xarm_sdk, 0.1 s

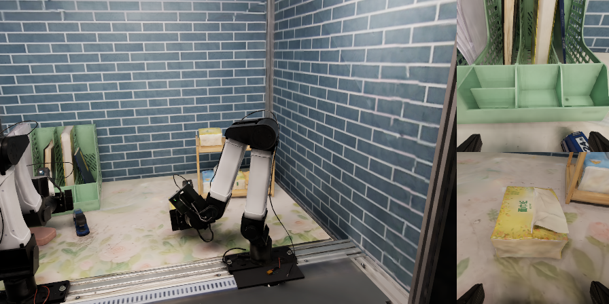R 236 -134 51, 92 5 -39, 8 -100 6, 92. L 367 314 105, 97 7 -22, 8 -100 1, 93. Camera -765 -41 581, 93 -21 -30, -23 -97 -1
right.set_servo_cartesian([236.2, -134.2, 50.7, 171.3, -66.5, 12.5])
right.set_gripper_position(842)
left.set_servo_cartesian([366.8, 314.1, 105.0, 177.6, -77.4, 6.7])
left.set_gripper_position(850)

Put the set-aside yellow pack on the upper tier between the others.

right.set_servo_cartesian([248.2, -128.2, 62.7, 176.6, -68.3, 7.0])
right.set_gripper_position(850)
left.set_servo_cartesian([366.9, 314.0, 105.1, 177.4, -77.4, 6.8])
